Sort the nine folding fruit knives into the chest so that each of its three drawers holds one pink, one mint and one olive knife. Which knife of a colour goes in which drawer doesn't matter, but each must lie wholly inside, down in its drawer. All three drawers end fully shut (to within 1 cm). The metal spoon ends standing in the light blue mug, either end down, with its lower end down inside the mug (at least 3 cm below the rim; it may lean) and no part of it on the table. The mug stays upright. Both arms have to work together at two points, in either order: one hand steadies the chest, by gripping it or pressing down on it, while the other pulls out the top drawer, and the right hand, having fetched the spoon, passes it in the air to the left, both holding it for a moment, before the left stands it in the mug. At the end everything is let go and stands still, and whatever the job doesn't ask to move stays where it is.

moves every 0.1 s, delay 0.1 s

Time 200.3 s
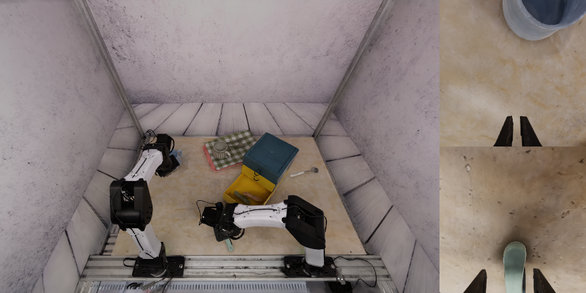C549 R512721312495599509595502530047 L444696379499597524579486559006

R502513500
R503512500
R504512499
R504513499
R505513498
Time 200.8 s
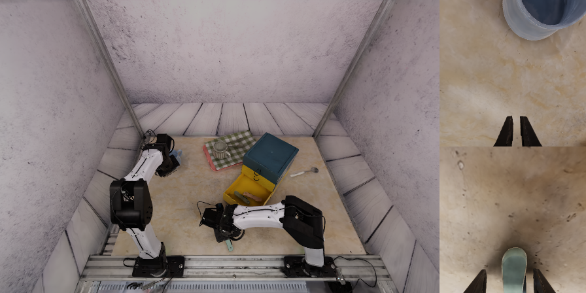C549 R512724312495599509595502530047 L444696379499597524579486559006

R506513498
R506511499499499499460
R506510499499499499460
R503510498498499500473
R502510497498499501480
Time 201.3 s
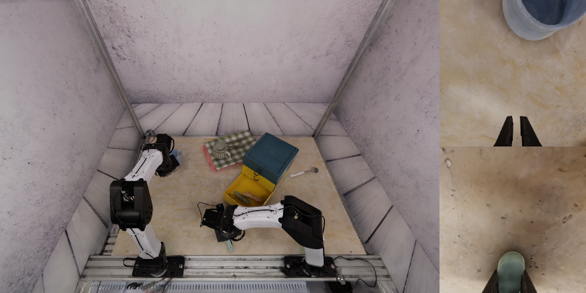C549 R513725312497599510595500530022 L444696379499597524579486559006

R502510497498499501480
R502510497498499501480
R508494496497499497490
R515478494495499494490
R511458495496499496490
R503441497497499500490
R495439499499499505490
